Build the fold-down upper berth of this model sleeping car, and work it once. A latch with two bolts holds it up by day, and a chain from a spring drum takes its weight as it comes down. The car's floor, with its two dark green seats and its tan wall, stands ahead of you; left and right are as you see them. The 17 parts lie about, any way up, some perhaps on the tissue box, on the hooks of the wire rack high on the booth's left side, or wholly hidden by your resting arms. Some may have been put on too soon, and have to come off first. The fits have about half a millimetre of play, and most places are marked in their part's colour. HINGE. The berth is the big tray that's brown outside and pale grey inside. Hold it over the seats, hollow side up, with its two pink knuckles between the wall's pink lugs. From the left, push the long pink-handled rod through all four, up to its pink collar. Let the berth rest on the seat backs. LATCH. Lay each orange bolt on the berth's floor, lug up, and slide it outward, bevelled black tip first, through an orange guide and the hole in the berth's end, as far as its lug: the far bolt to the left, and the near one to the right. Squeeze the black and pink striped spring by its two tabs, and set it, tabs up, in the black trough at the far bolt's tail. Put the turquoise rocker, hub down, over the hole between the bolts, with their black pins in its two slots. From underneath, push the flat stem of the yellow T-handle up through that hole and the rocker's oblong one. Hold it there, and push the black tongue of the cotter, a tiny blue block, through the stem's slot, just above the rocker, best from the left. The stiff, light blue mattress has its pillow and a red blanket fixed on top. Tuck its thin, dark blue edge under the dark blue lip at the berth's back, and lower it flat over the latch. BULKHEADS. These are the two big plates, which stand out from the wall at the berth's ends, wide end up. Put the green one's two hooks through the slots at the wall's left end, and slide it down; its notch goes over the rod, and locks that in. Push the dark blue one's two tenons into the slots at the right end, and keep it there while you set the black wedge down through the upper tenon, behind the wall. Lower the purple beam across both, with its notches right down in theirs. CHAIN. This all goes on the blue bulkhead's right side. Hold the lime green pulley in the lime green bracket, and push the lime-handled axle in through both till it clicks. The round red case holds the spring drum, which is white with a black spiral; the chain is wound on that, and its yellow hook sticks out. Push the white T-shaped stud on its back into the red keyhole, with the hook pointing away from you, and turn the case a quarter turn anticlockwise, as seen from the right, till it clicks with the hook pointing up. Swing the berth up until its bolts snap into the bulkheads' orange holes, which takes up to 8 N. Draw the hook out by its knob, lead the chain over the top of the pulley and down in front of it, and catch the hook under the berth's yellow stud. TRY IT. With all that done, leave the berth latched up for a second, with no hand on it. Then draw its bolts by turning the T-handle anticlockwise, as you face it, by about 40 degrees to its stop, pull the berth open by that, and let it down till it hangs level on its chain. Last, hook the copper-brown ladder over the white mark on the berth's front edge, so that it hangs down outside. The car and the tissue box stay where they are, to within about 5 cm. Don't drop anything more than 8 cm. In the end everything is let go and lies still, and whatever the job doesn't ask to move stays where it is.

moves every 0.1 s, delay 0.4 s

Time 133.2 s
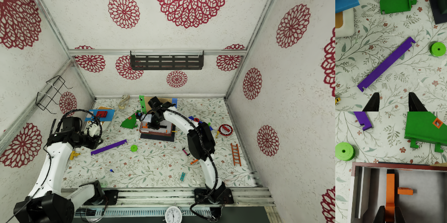C550 R470689382452587512509491599009 L405677351517587547594500466034

R489492521510501505491
R489492520510501505491
R489492520510501505491
R493492519510501505491
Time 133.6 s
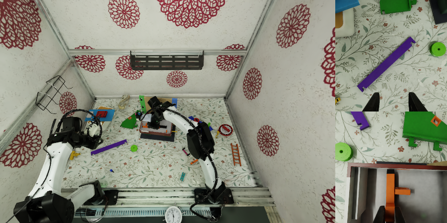C550 R470689382453587513510491599009 L405677351517587547594500466034

R497492519510501505491
R497492519510501505491
R499492518510501505491
R501492516510500505491
R503492516510500505491
R506492516509501504491
R508493516508501504491
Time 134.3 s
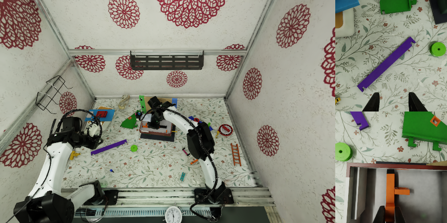C550 R470689382453587513510490599009 L405677351517587547594500466034

R510493515508501504491
R510493515507501503491
R510493516507501502491
R510494516506501502491
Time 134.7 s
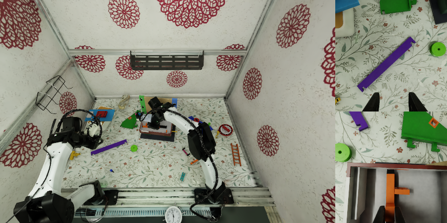C550 R470689382451586515510489599009 L405677351517587547594500466034

R510494516506501502491
R510494516506501502491
R510494515506501502491
R509494515507501501491
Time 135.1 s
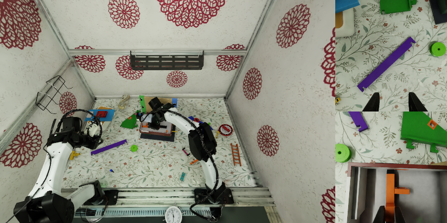C550 R470689382450585516510488599009 L405677351517587547594500466034

R509494515507502501491
R509495515507502500491
R509495515507502500491
R509495515507502500491
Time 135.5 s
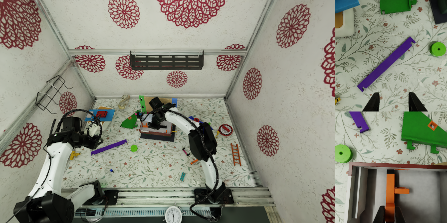C550 R470689382449585515510489599009 L405677351517587547594500466034

R509494515507502500491
R509495515507502500491
R509494515507502500491
R509495515507502500491
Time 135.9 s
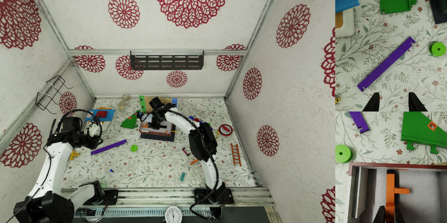C550 R470689382449585515510488599009 L405677351517587547594500466034

R509495515507502500491
R509495515507502500491
R509495515507502500491
R509495515506502500491
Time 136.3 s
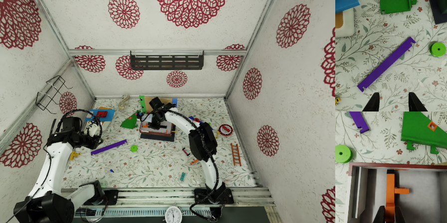C550 R470689382449585515510488599009 L405677351517587547594500466034

R509495515506502500491
R509495515507502500491
R509494515507502500491
R509495515506502500491
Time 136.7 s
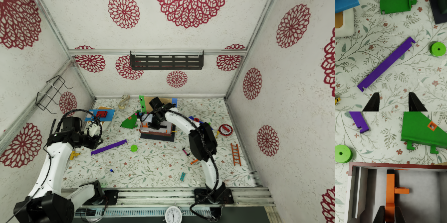C550 R470689382449585515510488599009 L405677351517587547594500466034

R509495515506502500491
R509495515506502500491
R507494515506502501491
R505494515506502501491
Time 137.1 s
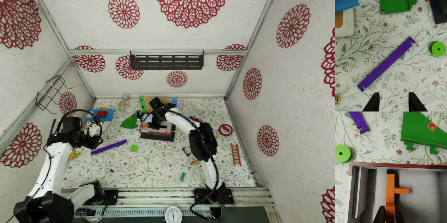C550 R470689382449584515510488599009 L405677351517587547594500466034

R503494516506496500491
R500493518506490499491
R499494516506497500491
R498494515506506502491
R498494514507515504491
R497494513506520505491
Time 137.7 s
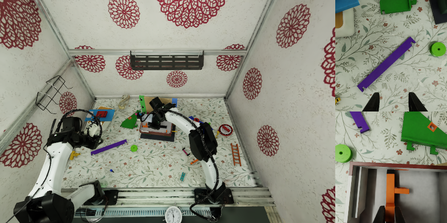C550 R470689382448584514507488599009 L405677351517587547594500466034

R495493515506512503492
R494493517505502501492
R492493517506499501492
R490493517506499501492
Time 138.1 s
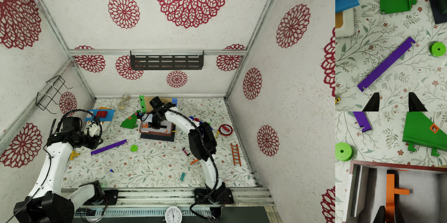C550 R470689382448584515507487599009 L405677351517587547594500466034

R488493517507500503491
R487493518507501503491
R487493517507501503491
R487492517508501504491
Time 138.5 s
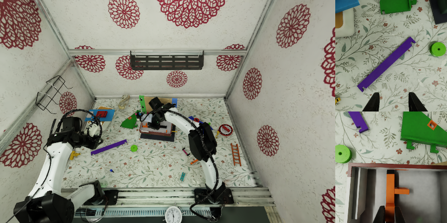C550 R470689382450585515511488599009 L405677351517587547594500466034

R487492517508501504491
R487492517508501504491
R487492517508501504491
R487492517508501504491
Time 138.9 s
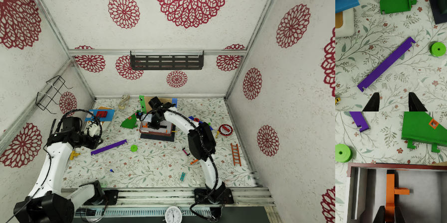C550 R470689382451586514510490599009 L405677351517587547594500466034

R487492517508501504491
R487492517508501504491
R491492517509501504491
R495492516509501504491
R495492516508501504491
R498492516508501504491
R501492515508501504491
R502492515508501504491
R505492515508501503491
R508492514507501503491
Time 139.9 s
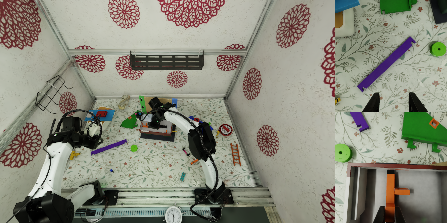C550 R470689382451586514510489599009 L405677351517587547594500466034

R510493514507501503491
R510493514507501502491
R509494514506502501491
R509494514506502500491
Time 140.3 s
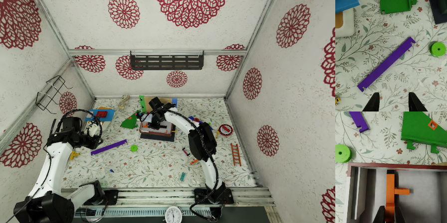C550 R470689382449585515510488599009 L405677351517587547594500466034

R509494514505502500491
R509494514505503500491
R509494514505503500491
R509494514505503500491
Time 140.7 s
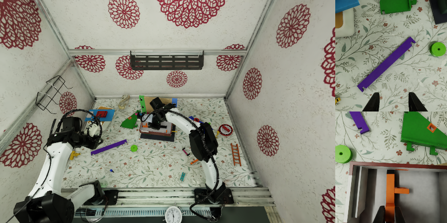C550 R470689382447584515509487599009 L405677351517587547594500466034

R508494514505503500491
R508494514505503500491
R508494514505503500491
R508494514505503500491
R508494514505503500491
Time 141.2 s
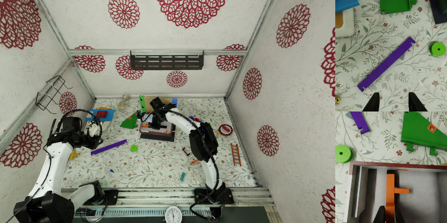C550 R470689382447584515509487599009 L405677351517587547594500466034

R508494514505503500491
R508494514505503500491
R508494514505503500491
R508494514505503500491
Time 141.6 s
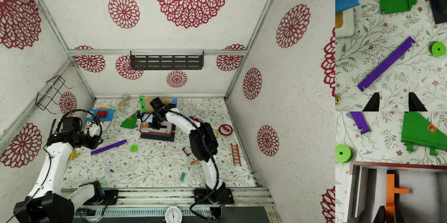C550 R470689382447584515508487599009 L405677351517587547594500466034

R508494514505504500491
R508494514505504500491
R508494514505504500491
R508494514505504500491
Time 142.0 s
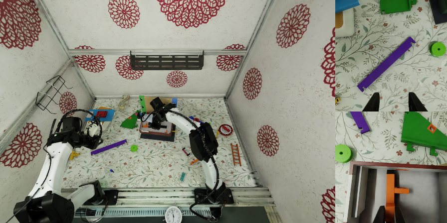C550 R470689382447583515508487599009 L405677351517587547594500466034

R508494514505504500491
R508494514505504500491
R508494514505504500491
R506495514505504498491
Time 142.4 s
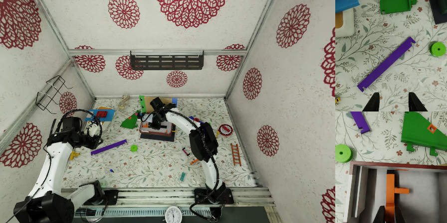C550 R470689382447583515508487599009 L405677351517587547594500466034

R504496515505504496491
R501496514504510497491
R499496513504516498491
R498496515505510498491
R498495516506501497491
R496493517506493497492
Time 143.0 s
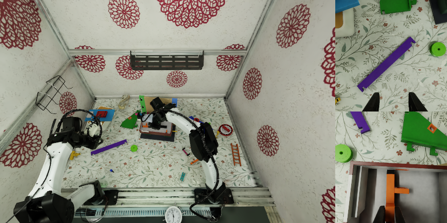C550 R470689382447584515508487599009 L405677351517587547594500466034

R495493518506487497492
R495494516506496499492
R494494515507505503492
R491494515507508503492
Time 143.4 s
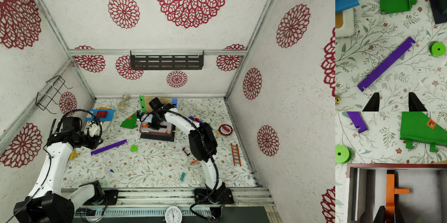C550 R470689382450585516511488599009 L405677351517587547594500466034

R489494516507508503491
R488494516507506502492
R486494517508506502492
R486494517508505502492
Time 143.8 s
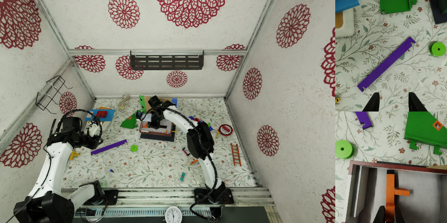C550 R470689383452587512505489599009 L405677351517587547594500466034

R486494517508505502492
R486494517508504502492
R486494517508504503491
R486494517508504503492
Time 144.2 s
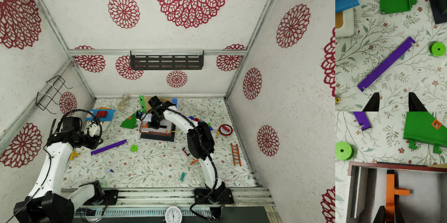C550 R470689383452587512507490599009 L405677351517587547594500466034

R486494517508504503491
R486494517508504503492
R487494517508504503491
R491494517508504503491
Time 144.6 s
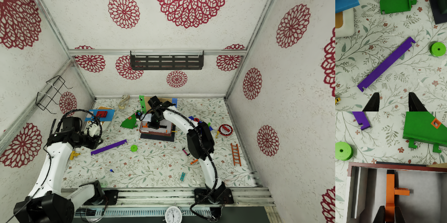C550 R470689382452587513508490599009 L405677351517587547594500466034

R495494516509503503491
R494495516509503503491
R497495516508503503491
R500495515508503502491
R502494515508503502491
R505494515507503502491
R507494514507503502491
R509494514506504501491
R509494514506504500491
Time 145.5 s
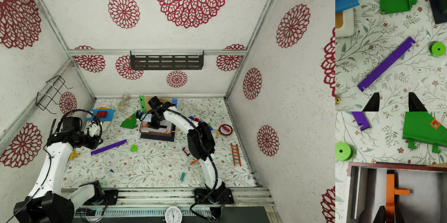C550 R470689382451586514508489599009 L405677351517587547594500466034

R509494514506504500491
R509494514506504500491
R509494514505504500491
R509494514505504499491
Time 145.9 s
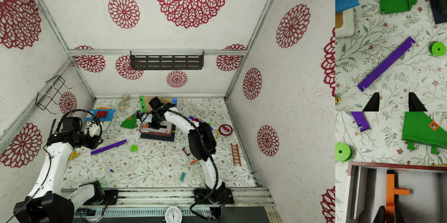C550 R470689382450585515508488599009 L405677351517587547594500466034

R509494514505504499491
R509494514505504499491
R509494514505504499491
R508494514505504499491
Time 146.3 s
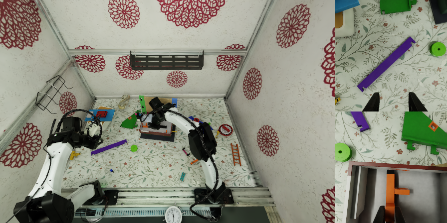C550 R470689382449585515508487599009 L405677351517587547594500466034

R509494514505504499491
R509494514505504499491
R509494514505504499491
R508494514505504499491
R508494514505504499491
R508494514505504499491
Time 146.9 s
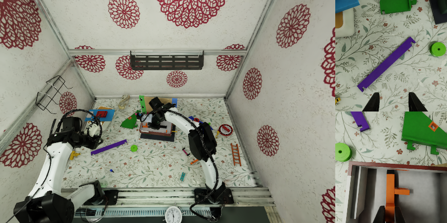C550 R470689382449585515508487599009 L405677351517587547594500466034

R508494514505504499491
R509494514505504499491
R508494514505504499491
R509494514505504499491
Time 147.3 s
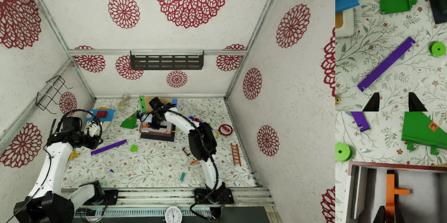C550 R470689382449585515508487599009 L405677351517587547594500466034

R508494514505504499491
R508494514505504499491
R508494514505505499491
R508494514505505499491
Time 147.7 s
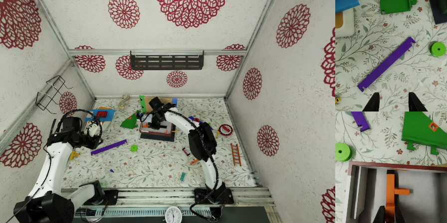C550 R470689382449585515507487599009 L405677351517587547594500466034

R506497506502502500491
R503499498500500500491
R506494497
R509489496
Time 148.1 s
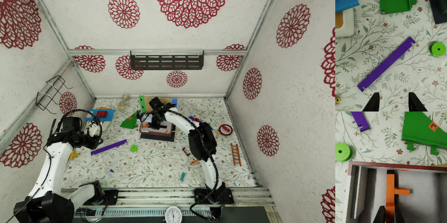C550 R470689382449585515507487599009 L405677351517587547594500466034

R513486496
R517482496501501501491
R518482498502502502491
R516482500503502503491
R511483502504502504491
R507483504505502504492
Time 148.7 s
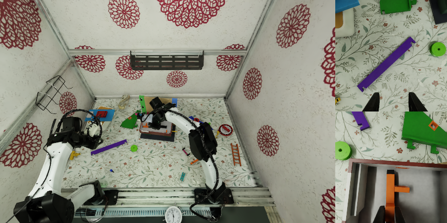C550 R471689382450585515507487599009 L405677351517587547594500466034

R506483506506502505492
R507483507506502505492
R506483508506502505491
R504484507505502504491
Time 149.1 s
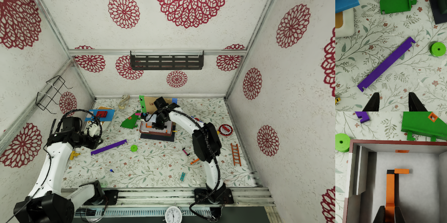C550 R476689382450585515509488599009 L405677351517587547594500466034

R497487495502499504491
R493490486499497503491
R492490484499496502491
R492488485499496502491
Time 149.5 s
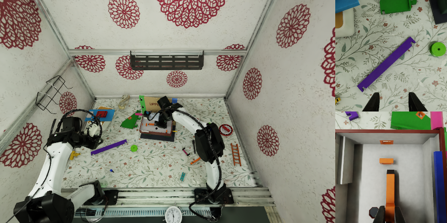C550 R480688387449583522514483597009 L405677351517587547594500466034

R492489485498496502491
R494490486498497502491
R494494487497497502491
R494498489497497501491
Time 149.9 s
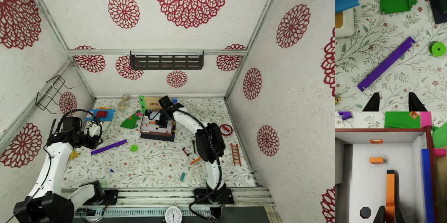C550 R481687388449582525515480597009 L405677351517587547594500466034

R496501492497498501491
R498502496
hold
hold
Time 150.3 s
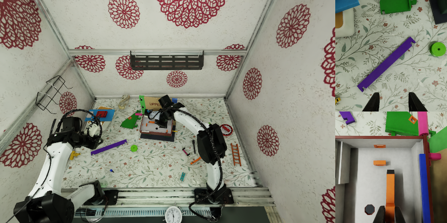C550 R480684386447581525514480597009 L405677351517587547594500466034

hold
hold
R501501501
hold
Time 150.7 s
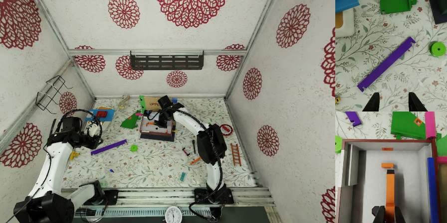C550 R479684385446581522513482598009 L405677351517587547594500466034

R501502501
hold
hold
hold
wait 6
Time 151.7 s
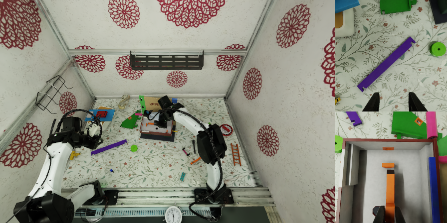C550 R479685384446582522513482598009 L405677351517587547594500466034

hold
hold
hold
hold
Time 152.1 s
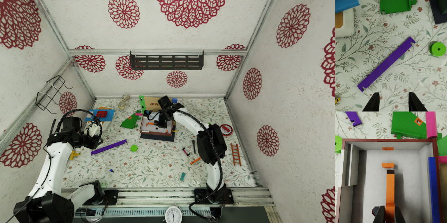C550 R479685385446581522513482598009 L405677351517587547594500466034

hold
hold
hold
hold
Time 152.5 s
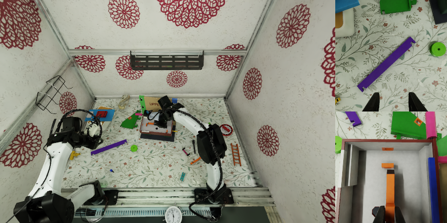C550 R479685385446581522513482598009 L405677351517587547594500466034

hold
hold
hold
hold
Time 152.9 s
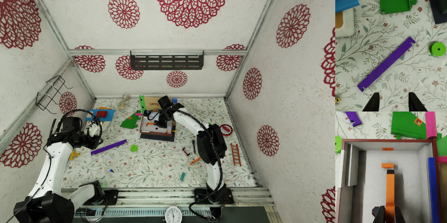C550 R479685385446581522513482598009 L405677351517587547594500466034

hold
hold
hold
hold
